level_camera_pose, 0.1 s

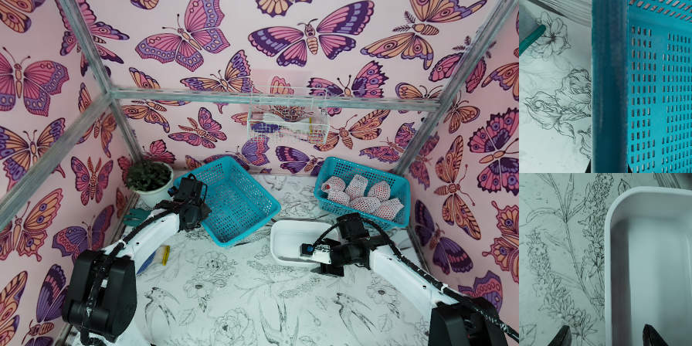R 193 768 334, -51 84 20, 7 -19 98, 52. L -192 745 488, 2 84 54, 72 -39 58, 10. Camera 870, 2 73 68, 100 -3 0
R548692334449584520507481598052 L452686372502584554572461558010

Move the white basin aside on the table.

R548702336449584519507482598052 L452686372502584554572461558000
